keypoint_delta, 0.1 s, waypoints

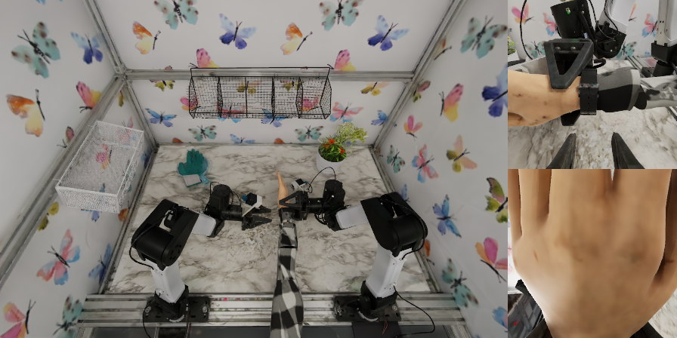R 113 743 425, -100 5 -1, 5 100 -1, 61. L 54 748 391, 99 15 -1, 0 -2 -100, 32. Camera 881, 1 78 63, 100 -1 0

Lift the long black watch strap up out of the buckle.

R500499500502542500498461500 L502499502501501510498501501
